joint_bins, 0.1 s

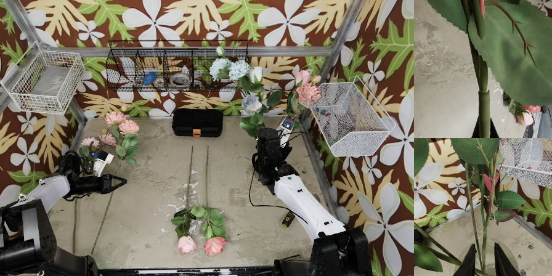R joints 12 77 55 -1 40 23, 410 -319 261, 82 -47 -32, -53 -84 -14, 23. L joints 16 90 50 -35 58 22, 316 247 123, 36 -77 -52, -41 -64 66, 0. Camera -97 -56 899, 62 -1 -78, -2 -100 0

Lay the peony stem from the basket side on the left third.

128 128 128 128 128 128 61 126 144 136 126 124 121 0
